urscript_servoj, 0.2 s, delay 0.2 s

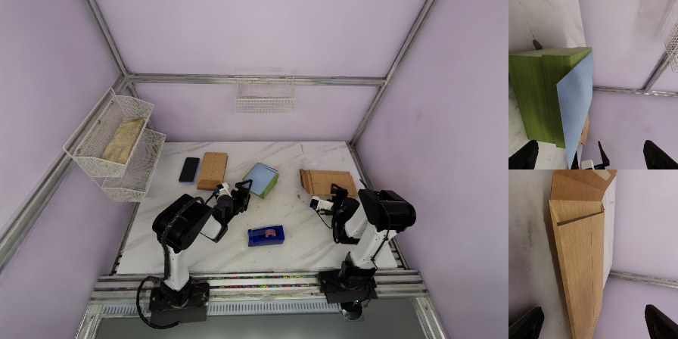R joints -8 106 9 77 -1 -89, 350 -348 52, 94 -11 -33, 33 -5 94, 91. L joints -34 112 32 71 4 -89, 371 36 103, 78 -61 -16, 13 -10 99, 92. Camera -115 77 875, 61 -8 -79, -9 -100 3
servoj([-0.1370, 1.8419, 0.1638, 1.3505, -0.0221, -1.5615]) # right
rq_move(3) # right
servoj([-0.5966, 1.9557, 0.5509, 1.2446, 0.0633, -1.5536]) # left
rq_move(2) # left

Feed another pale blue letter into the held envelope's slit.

servoj([-0.1380, 1.8797, 0.2625, 1.2845, -0.0223, -1.5612]) # right
rq_move(1) # right
servoj([-0.5913, 1.9853, 0.6043, 1.2364, 0.0693, -1.5556]) # left
rq_move(1) # left
